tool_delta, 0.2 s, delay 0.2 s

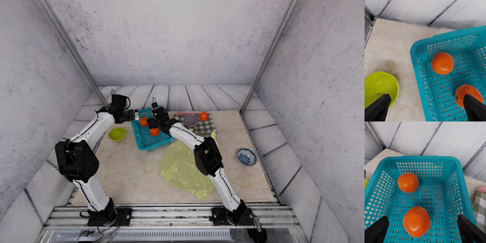R -178 629 574, -44 54 72, 87 6 49, 94. L -351 612 578, -9 78 62, 98 -4 20, 94. Camera 804, -1 75 66, 100 1 0

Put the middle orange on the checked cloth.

R442476536492484500501 L507480477504501497501
